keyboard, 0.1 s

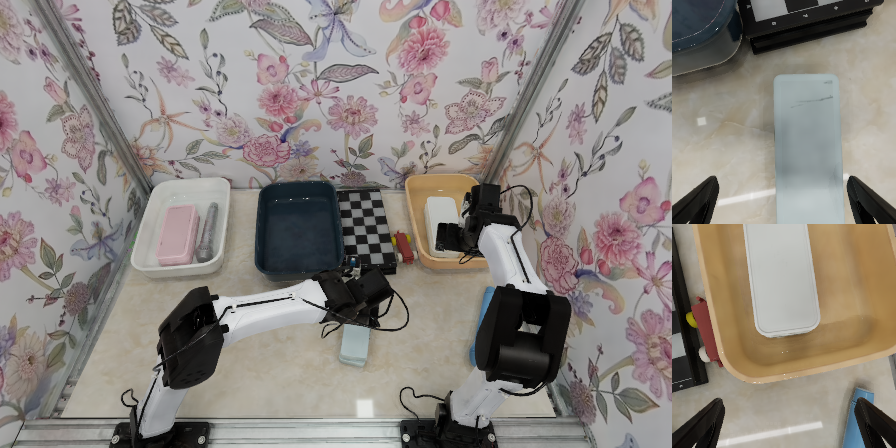R 321 733 550, 8 87 48, 98 1 -18, 93. L 37 794 402, 10 89 45, 99 -2 -17, 93. Camera 888, 1 77 64, 100 -1 0

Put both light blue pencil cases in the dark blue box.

L> d4 f1 s1
